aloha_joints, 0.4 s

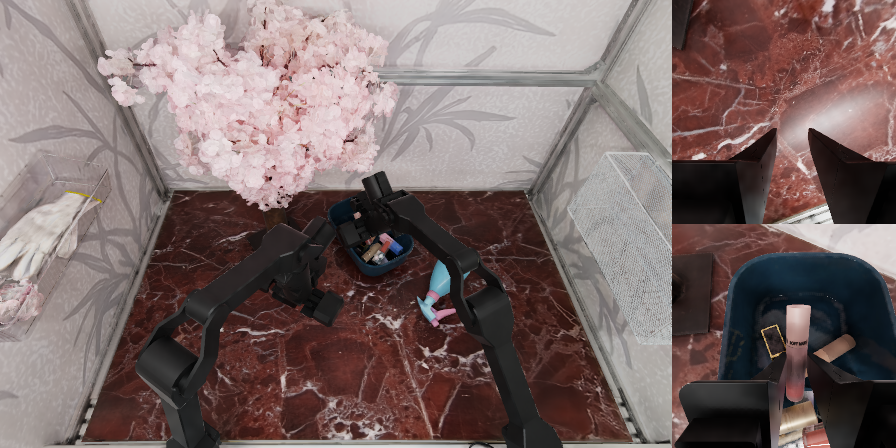R joints 27 142 127 -41 -1 -2, 546 -25 69, 49 26 -83, 48 -87 1, 16. L joints -32 103 84 -69 -1 -2, 290 126 108, 5 -2 -100, -49 -87 -1, 28. Camera -113 56 874, 64 -1 -77, 0 -100 1
[-0.558, 1.790, 1.471, -1.197, -0.011, -0.039, 0.32, 0.471, 2.482, 2.214, -0.720, -0.015, -0.035, 0.18]

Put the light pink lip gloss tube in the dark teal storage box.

[-0.558, 1.790, 1.471, -1.197, -0.011, -0.039, 0.33, 0.471, 2.467, 2.258, -0.779, -0.015, -0.035, 0.31]
